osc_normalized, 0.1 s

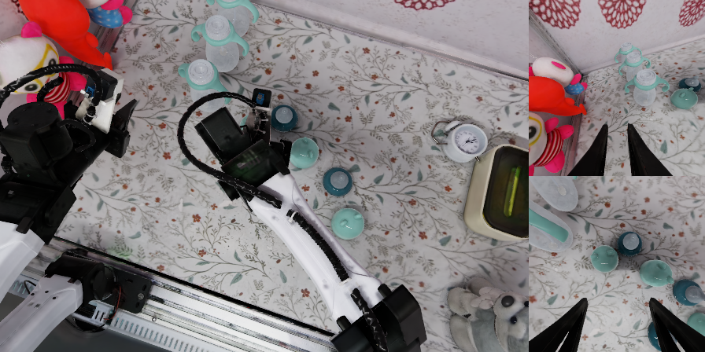R 356 78 113, 50 3 -87, 12 -99 3, 82. L 333 326 199, 89 -1 -46, -14 -96 -24, 27. Camera 156 7 762, 22 6 -97, 31 -95 1

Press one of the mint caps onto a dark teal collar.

[0.021, 0.058, -0.023, 0.019, -0.031, -0.028, -0.77, -0.067, 0.000, 0.038, -0.045, 0.048, 0.038, 0.40]
